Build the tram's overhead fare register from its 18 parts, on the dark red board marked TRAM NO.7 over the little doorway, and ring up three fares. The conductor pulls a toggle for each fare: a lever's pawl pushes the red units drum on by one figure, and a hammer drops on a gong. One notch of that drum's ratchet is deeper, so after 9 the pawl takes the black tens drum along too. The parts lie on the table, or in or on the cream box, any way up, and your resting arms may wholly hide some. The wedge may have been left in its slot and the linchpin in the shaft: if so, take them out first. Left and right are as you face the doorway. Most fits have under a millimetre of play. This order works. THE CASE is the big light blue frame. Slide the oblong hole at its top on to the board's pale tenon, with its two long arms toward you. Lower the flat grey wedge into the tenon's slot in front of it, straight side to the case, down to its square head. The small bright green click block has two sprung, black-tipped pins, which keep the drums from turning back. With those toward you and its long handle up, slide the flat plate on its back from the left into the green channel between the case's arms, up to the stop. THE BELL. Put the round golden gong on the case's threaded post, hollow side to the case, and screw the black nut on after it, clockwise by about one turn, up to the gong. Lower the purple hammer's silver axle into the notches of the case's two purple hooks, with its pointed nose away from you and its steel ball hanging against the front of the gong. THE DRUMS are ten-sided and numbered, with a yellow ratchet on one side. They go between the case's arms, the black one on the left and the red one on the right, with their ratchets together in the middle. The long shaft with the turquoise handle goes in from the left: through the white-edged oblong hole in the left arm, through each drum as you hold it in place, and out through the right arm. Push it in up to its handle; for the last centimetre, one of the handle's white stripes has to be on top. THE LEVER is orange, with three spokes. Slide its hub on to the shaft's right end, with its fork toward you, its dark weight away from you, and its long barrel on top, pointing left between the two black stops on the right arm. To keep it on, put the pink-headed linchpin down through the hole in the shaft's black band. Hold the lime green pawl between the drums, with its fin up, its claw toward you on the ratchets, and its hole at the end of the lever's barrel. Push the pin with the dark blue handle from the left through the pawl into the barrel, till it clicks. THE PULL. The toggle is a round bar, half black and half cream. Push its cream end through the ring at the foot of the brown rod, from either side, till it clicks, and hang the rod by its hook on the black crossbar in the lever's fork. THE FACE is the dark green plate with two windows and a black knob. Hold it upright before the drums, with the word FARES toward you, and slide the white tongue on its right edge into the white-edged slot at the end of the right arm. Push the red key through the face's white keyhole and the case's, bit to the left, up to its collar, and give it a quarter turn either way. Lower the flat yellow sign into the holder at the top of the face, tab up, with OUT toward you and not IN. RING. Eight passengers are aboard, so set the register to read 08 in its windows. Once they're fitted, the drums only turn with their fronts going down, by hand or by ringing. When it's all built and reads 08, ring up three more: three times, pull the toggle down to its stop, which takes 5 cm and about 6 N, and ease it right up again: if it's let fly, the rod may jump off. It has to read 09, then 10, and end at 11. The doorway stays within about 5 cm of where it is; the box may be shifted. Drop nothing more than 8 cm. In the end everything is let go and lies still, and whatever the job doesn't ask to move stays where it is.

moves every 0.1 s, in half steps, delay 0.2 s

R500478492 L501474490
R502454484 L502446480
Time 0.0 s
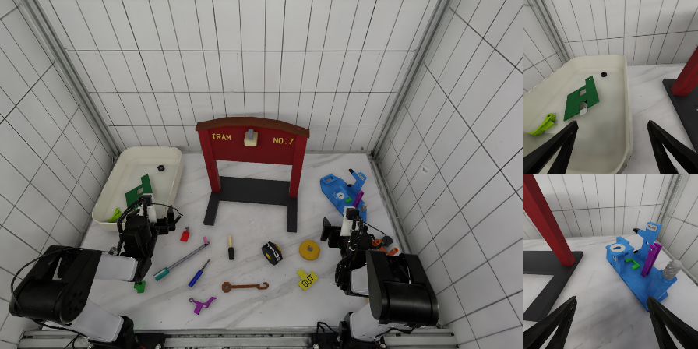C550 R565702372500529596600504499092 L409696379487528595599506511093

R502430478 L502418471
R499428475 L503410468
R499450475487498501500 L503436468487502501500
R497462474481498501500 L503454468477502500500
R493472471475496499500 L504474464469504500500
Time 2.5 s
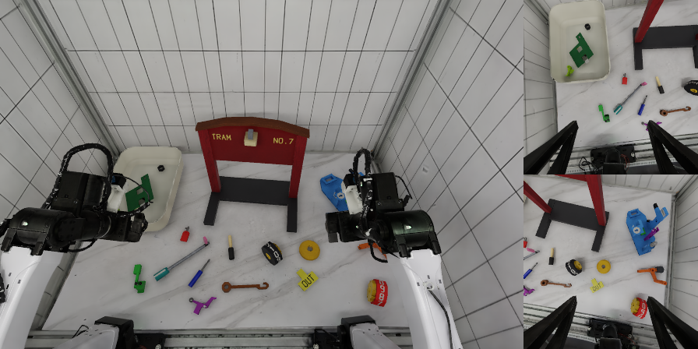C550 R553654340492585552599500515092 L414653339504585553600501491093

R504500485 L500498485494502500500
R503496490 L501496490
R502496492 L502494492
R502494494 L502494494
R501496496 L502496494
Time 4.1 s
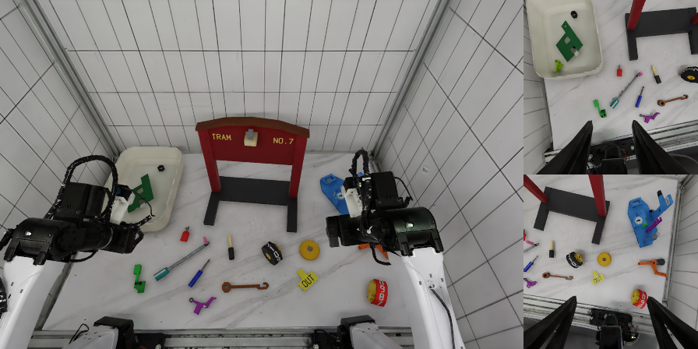C550 R553654336493589546599500515092 L417661334512587548598497482051

L540542549536528481500
L537544539531524484500
L539544538533526484500
L544540543540530482500
L537534539533526484500
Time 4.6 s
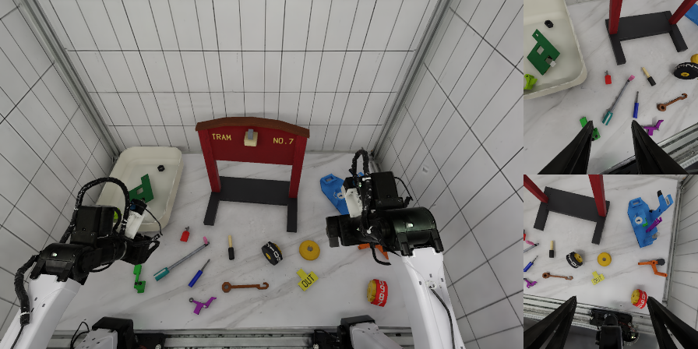C550 R553654336493589546599500515092 L422674337526580555594491468050

L539538538536526483500
L544534543540530482500
L534528534533524484500
L532524534533524484500
L535518539540524484500
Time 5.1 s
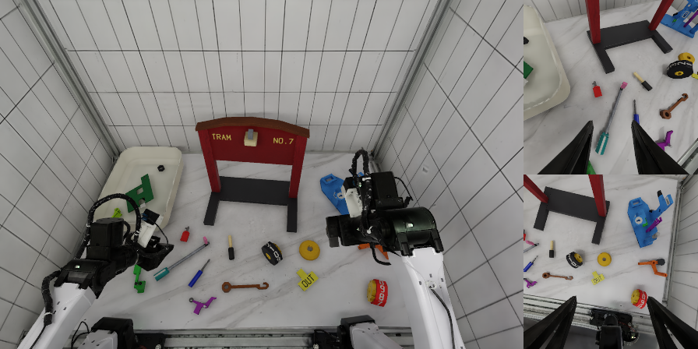C550 R553654336493589546599500515092 L429686341542568560587488452050

L538536534536526483500
L538542529533526484500
L535526531537526485500
L533514530539524486500
L530508527539522486500
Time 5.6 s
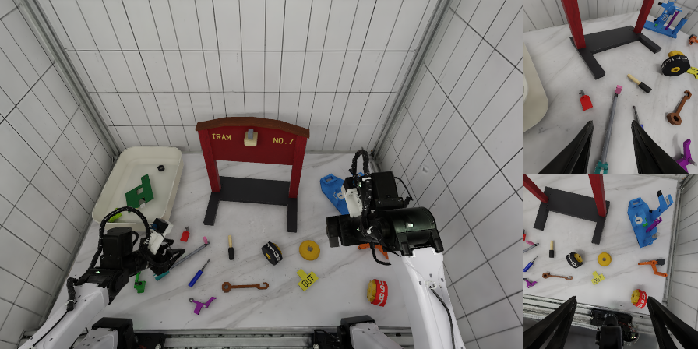C550 R553654336493589546599500515092 L435697345556557560579487440050

L527504522537520485500
L520490518534516489500
L519486516532514490500
L517486513529512492500
L515498506523512492500
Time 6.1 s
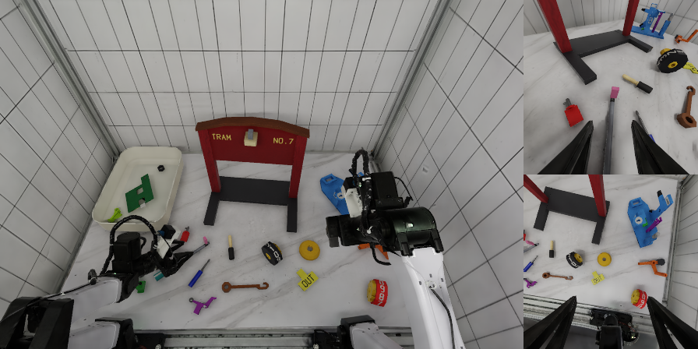C550 R553654336493589546599500515092 L440706348567545558569488429050

L513498499518510495500
L513494499518510495500
L512494501518510495500
L513506497514510494500
L512508495514510496500
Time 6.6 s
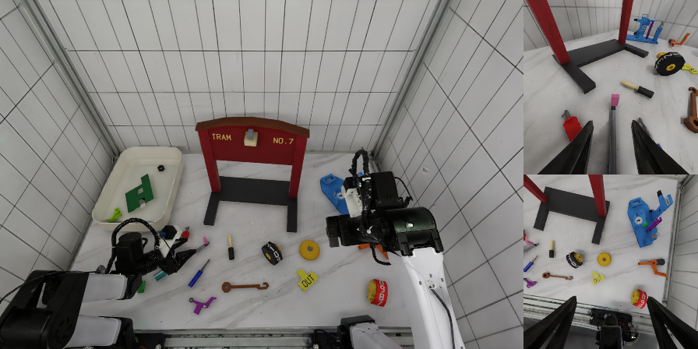C550 R553654336493589546599500515092 L442707351571538559566493425050

L510498494514508496500
L508490494514506496500
L507488491511504497500
L505494489507504498500
L503498488
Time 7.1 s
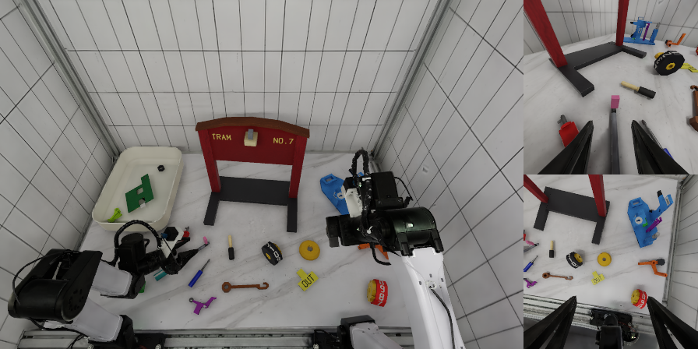C550 R553654336493589546599500515092 L443708352574534558563495423050

L501500488
L503502488
L502502492
hold
hold
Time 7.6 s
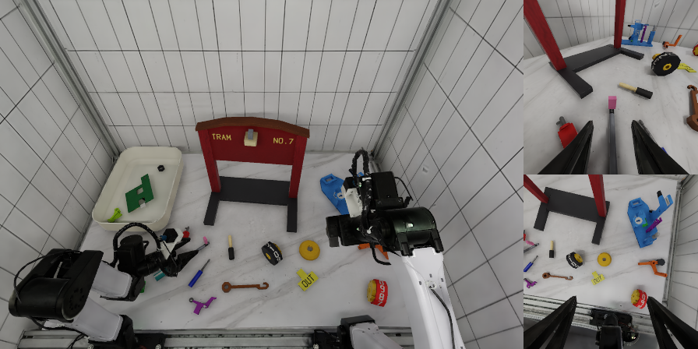C550 R553654336493589546599500515092 L443708350575532558562496422050

hold
hold
hold
L507502506498500501480
L516502511499500502479
L522504519499500502489
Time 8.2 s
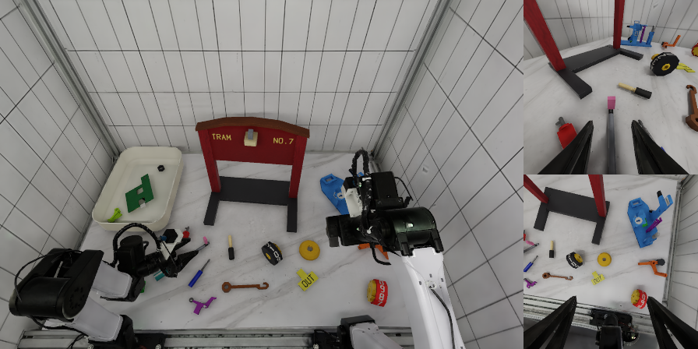C550 R553654336493589546599500515092 L444708350575532558562496421046

L521502529
L516496538504494501500
L514494539506492500500
L508494531504490499500
L506494531504490499500
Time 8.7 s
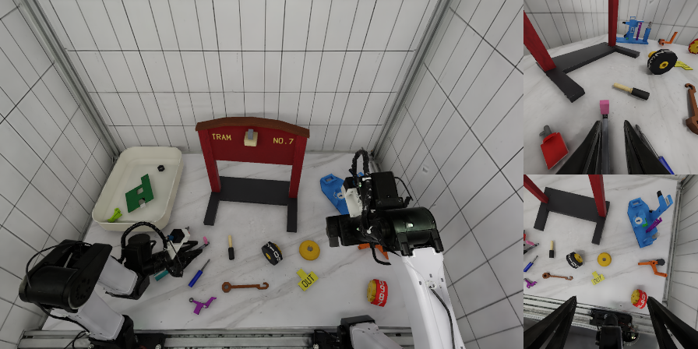C550 R553654336493589546599500515092 L448710351577534554559496419030

L506490531504490499500
L508492531504492499500
L508494531502492499500
L510496532502492499500
L505494528502492499500
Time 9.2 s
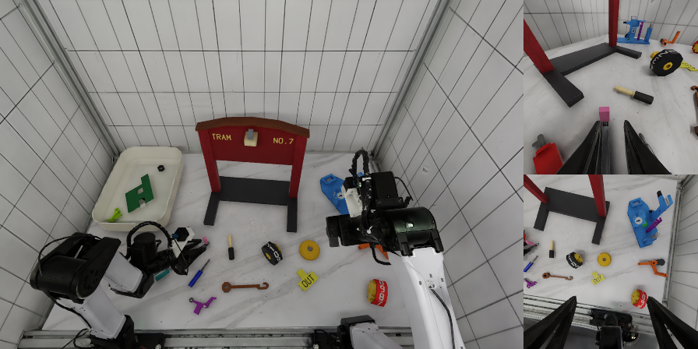C550 R553654336493589546599500515092 L450711353577533555559497419030

L502492523502492499500
L498490522502492499500
L497490520502492501500
L499492518502494501500
L497492518502494501500
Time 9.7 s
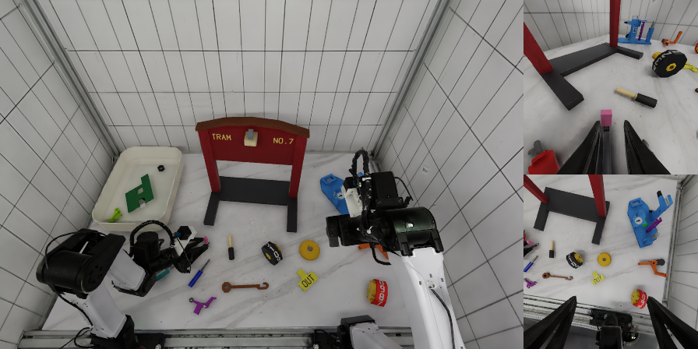C550 R553654336493589546599500515092 L452711354576533555559497420030

L498492514
L498496508
hold
hold
L500496500
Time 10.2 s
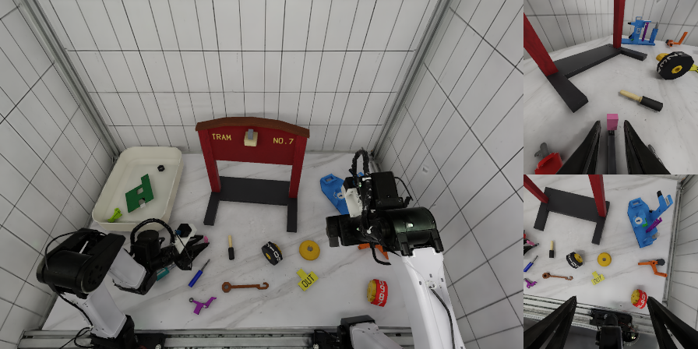C550 R553654336493589546599500515092 L452711356575533557561498421030

L502496501
hold
hold
L500500500500500500470
L500500500500500500470
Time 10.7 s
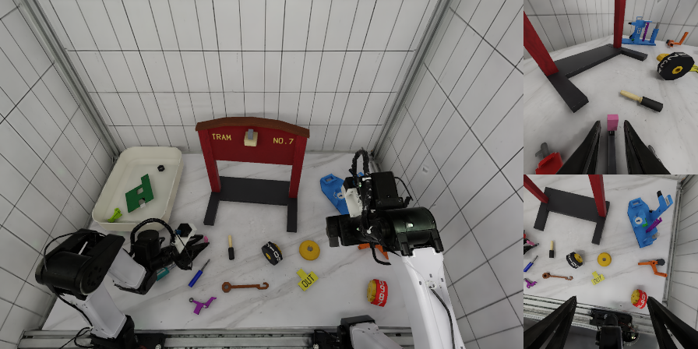C550 R553654336493589546599500515092 L452710357575533558562497421030

L500500500500500500488
L500500500500500500488
L500500500500500500488
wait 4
L498492501
L496486501
L496480501
L496480499
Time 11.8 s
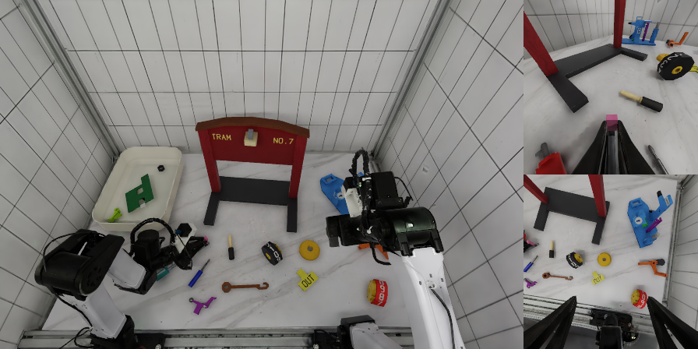C550 R553654336493589546599500515092 L452710357575533558562497421012

L497484497
L497486497
L497488497
L497488497
L497494497
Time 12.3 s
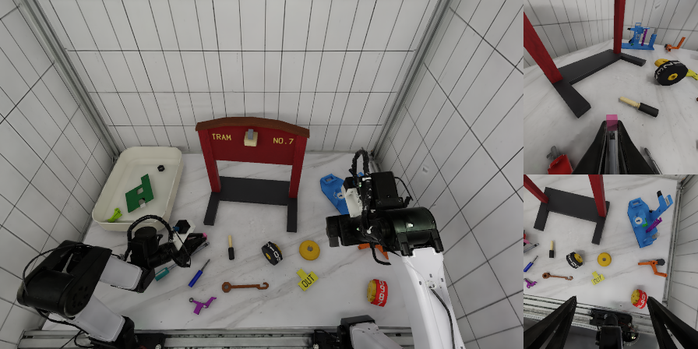C550 R553654336493589546599500515092 L452705357575532558562499421012

L496500499
L496504499
L496504499
hold
hold
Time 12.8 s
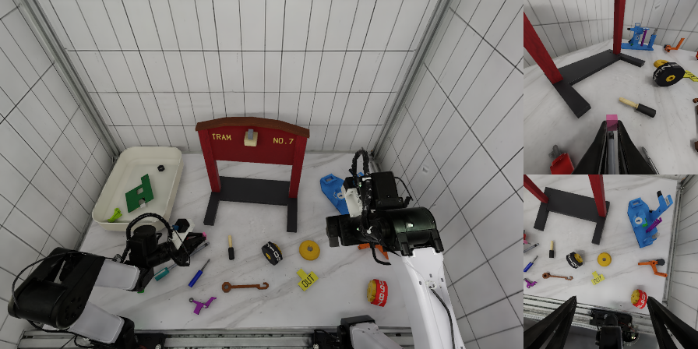C550 R553654336493589546599500515092 L451703356575533558562498421012

hold
hold
hold
hold
hold
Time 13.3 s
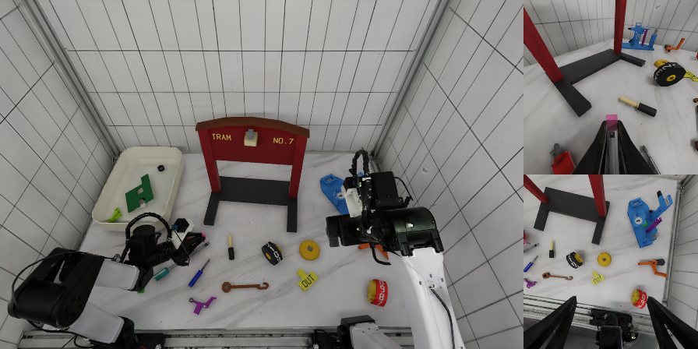C550 R553654336493589546599500515092 L451703356575533558562497422012

hold
hold
L501476502
L504452501501498502490
L509446505490496499490
L513462504474494497490
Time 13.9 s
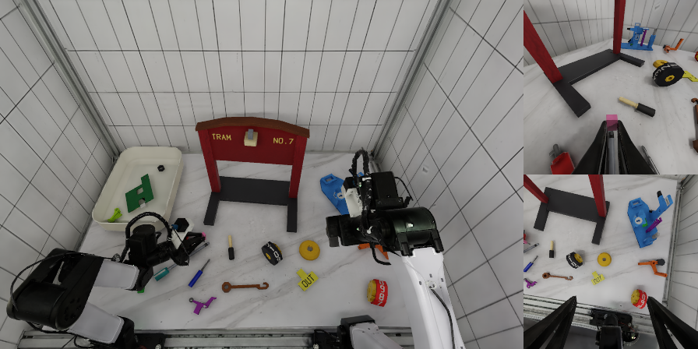C550 R553654336493589546599500515092 L451702357575533557561497421012

L516502500451490497490
L516526494438488497490
L517532490435484496490
L517526490437482497490
L521524491438480497490
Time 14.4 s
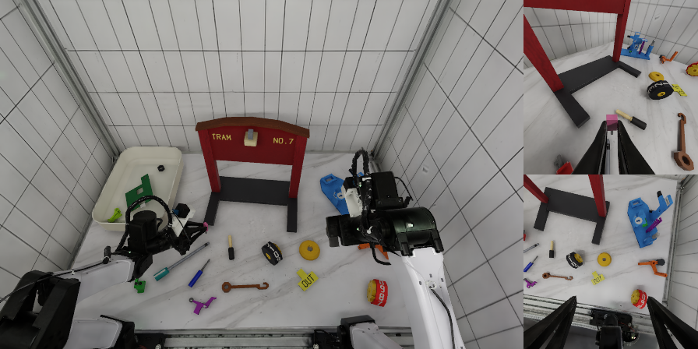C550 R553654336493589546599500515092 L454692359575537554562486423012

L521522491438480499490
L523524492437478501490
L524530490435476503490
L524536488432476506490
L523536486433474508490
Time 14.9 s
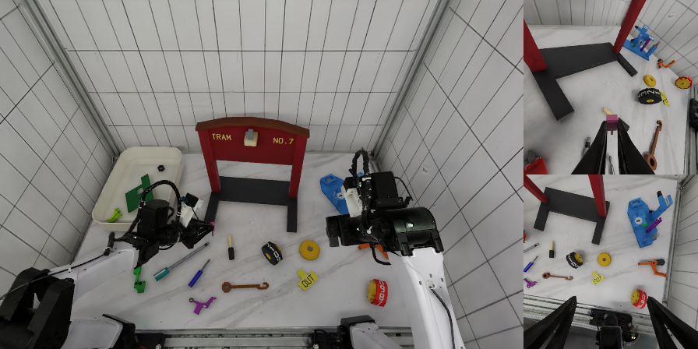C550 R553654336493589546599500515092 L460692359573551545566461436012

L523534486435472511490
L523534484436472513490
L521536483437470518490
L521536483438470520490
L520536481440468523490
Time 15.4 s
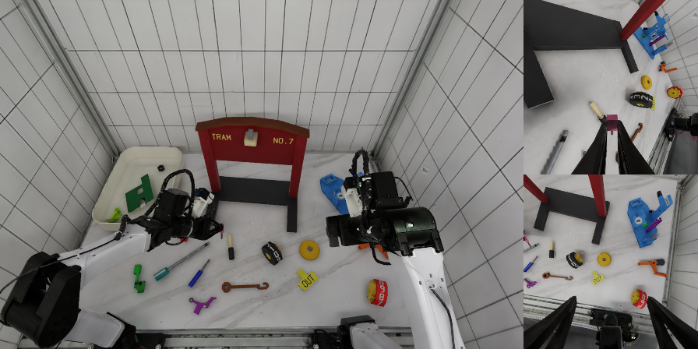C550 R553654336493589546599500515092 L467693359568566532573444461012

L520536479442468523490
L519538476444466528490
L518540474446466531490
L518540474447466533490
L516540473449464536490
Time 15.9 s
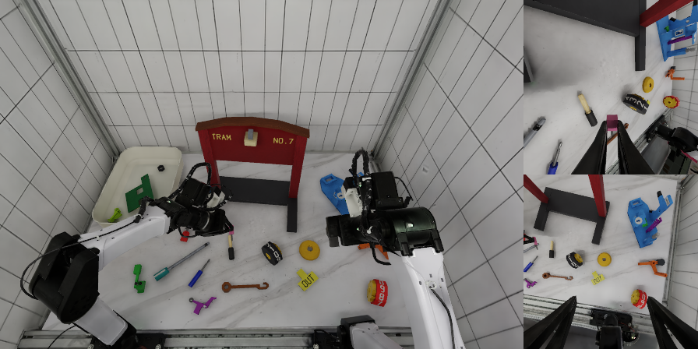C550 R553654336493589546599500515092 L474694358559578520581442487012

L514540473452464539490
L513540468453464541490
L509540467455464543490
L506542464456462546490
L500544463459464549490
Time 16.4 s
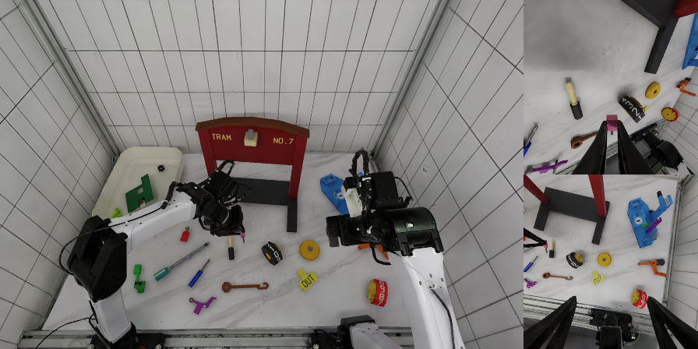C550 R553654336493589546599500515092 L483696357545589507588454514012

L496544462463466550490
L490544460468468549490
L487544459472470548490
L481556457475474545490
L480566459477478544490
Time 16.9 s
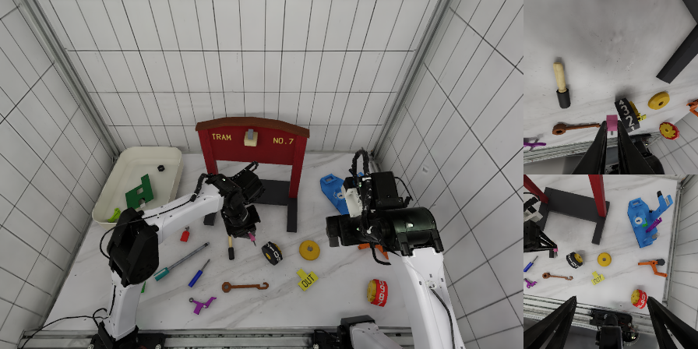C550 R553654336493589546599500515092 L491700355527596494590477537012

L476574466483484537490
L476570475490488528490
L476560481494492523490
L478554483495494519490
L479552486497496518490
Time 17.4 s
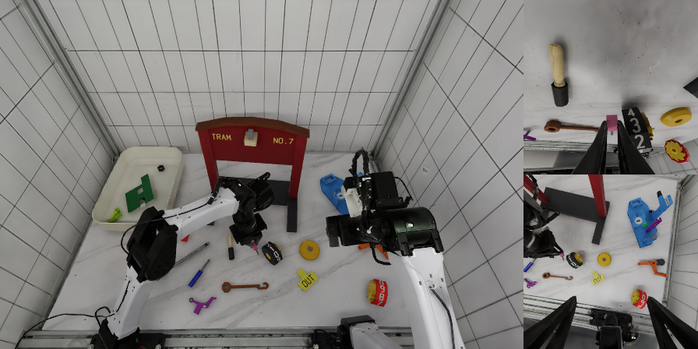C550 R553654336493589546599500515092 L492708351516598488588491546012

L478554483495496517490
L476556481495498519490
L478548483495498519490
L478548483495498517490
L476548481495498519490
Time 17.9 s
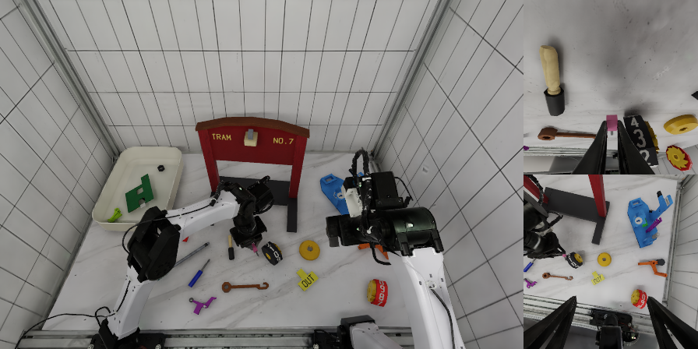C550 R553654336493589546599500515092 L492712351516598488587491548012

L474550480495498519490
L476544481495498519490
L474540480495498519490
L474536480495498519490
L475534478495498519490
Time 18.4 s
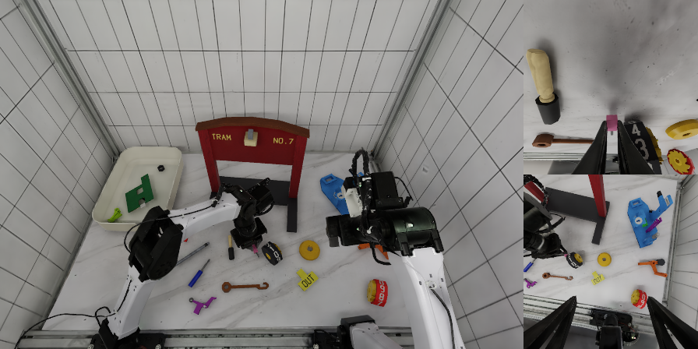C550 R553654336493589546599500515092 L492714352516598489587491548012

L473534478493498519490
L473534478493498519490
L477530479493498517490
L481520484494500513490
L488506490498500508490
